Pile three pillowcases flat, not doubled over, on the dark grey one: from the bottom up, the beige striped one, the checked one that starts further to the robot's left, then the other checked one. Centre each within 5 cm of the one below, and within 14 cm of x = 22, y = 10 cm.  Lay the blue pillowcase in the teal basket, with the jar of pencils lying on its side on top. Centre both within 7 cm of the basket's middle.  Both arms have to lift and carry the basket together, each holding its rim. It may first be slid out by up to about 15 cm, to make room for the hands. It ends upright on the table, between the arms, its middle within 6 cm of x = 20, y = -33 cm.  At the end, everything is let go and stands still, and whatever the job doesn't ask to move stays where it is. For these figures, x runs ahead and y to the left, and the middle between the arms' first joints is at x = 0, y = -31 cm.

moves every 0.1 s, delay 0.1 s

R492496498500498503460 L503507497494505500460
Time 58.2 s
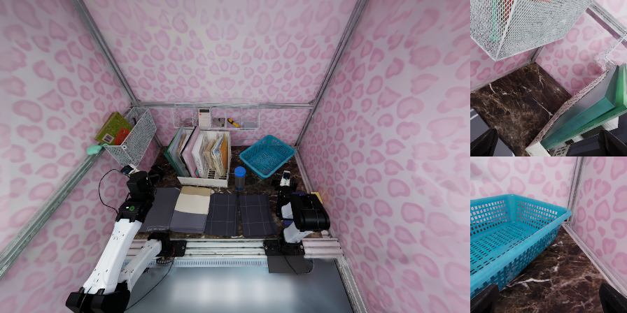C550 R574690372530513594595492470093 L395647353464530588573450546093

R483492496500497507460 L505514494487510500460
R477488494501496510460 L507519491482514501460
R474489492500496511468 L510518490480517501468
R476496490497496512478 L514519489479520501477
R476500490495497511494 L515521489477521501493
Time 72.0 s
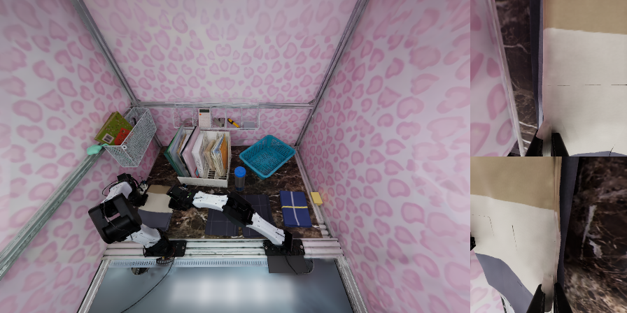C550 R404710332433574510574567495009 L359709332476597502597524496009

R495495502502500503492 L500501498
R497496502
R498497502 L502501499
L502501499
hold
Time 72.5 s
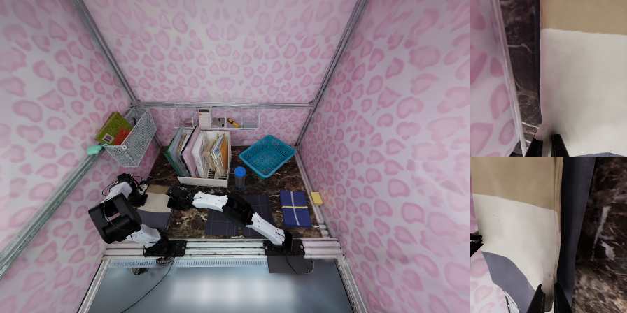C550 R402709332431572511572570496009 L358709332474597502597526496009

L502501499
L502501499
L502501499
L502501499
L502501499
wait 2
R500500501500501500518 L501500499499500500521
R500500501500501500518 L501500499499500500521
R500500500500500500514 L501500499500500500517
R501501498 L498498504
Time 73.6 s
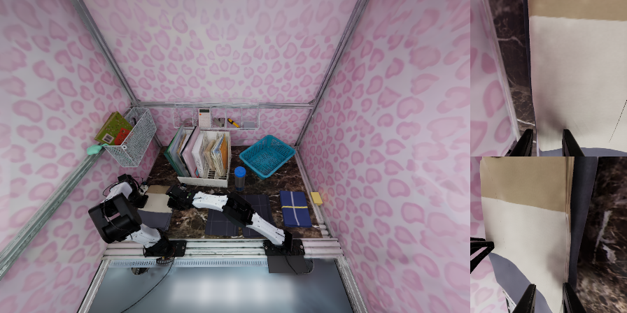C550 R402708333431571513571570496026 L360710330477597499597523495028

R502502497 L496496507503499502500
R502502497 L495496507503499503500
R513489497 L499484507503499503500
R525476497 L502472507503499502500
R537470496498499497500 L512466505503499501500
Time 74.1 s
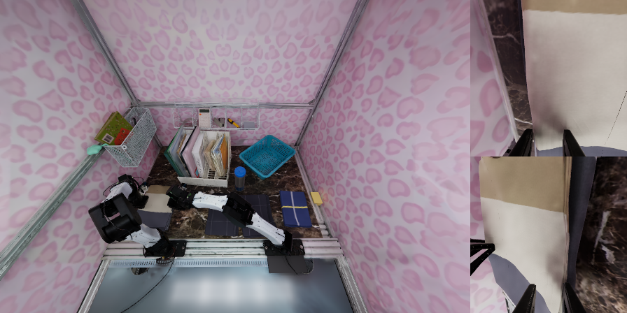C550 R405711332433574512574568496026 L360709330477597498597523495029

R540455496500499498500 L520465503503499499500
R538450499501500499500 L526472498501499497500
R542463498501500495500 L534481494500499494500
R548480495500500490500 L540487493500498492500
R554493493499500486500 L545490494501498490500
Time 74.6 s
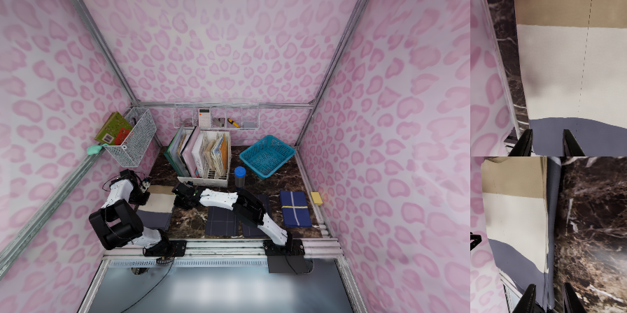C550 R417700330436576512576565496026 L367701331478598500597522493029

R546497495499500487500 L537493493500498491500
R546494496500501487500 L539496491499497490500
R548491497501501487500 L542498490499497490500
R556492495500501485500 L548497490499498489500
R548490496500501488500 L538496490500497491500
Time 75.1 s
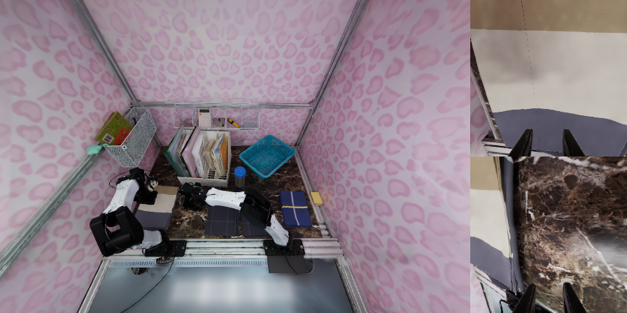C550 R432702327449585510585552495026 L382698330487599501599513492029

R549491497501501488500 L538496490499496490500
R552494495501501486500 L540497490499496490500
R558495493500501484500 L547497490499498489500
R547493495500501487500 L537497490499497491500
R548493496500501488500 L537497490499496491500
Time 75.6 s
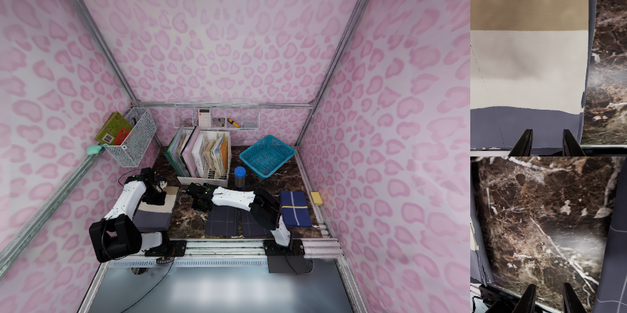C550 R449701325463592510592538494026 L399697328498600501600502490029

R552495496500501488500 L540498491498496491500
R551497495500501488500 L540499491498497491500
R551495496500501489500 L542500491498496492500
R549495496501500490500 L543501491499495492500
R542496496500500491500 L535500492499496494500
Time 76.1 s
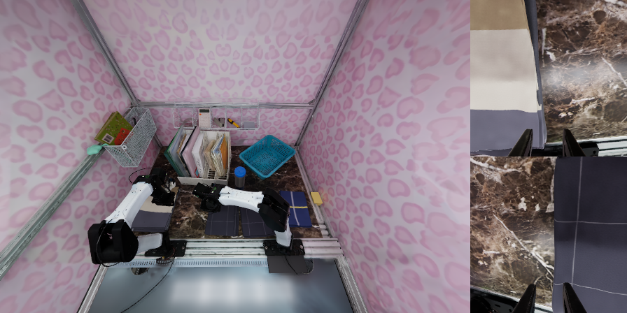C550 R461702324472596510596528494026 L412697327506600500599494490029

R542497497500501492500 L535501494499495494500
R542497497500501494500 L537502497500494495500
R537498497500501494500 L530502498500495496500
R537496498501500495500 L532503499500495496500
R536496498501500496500 L535505500500494497500
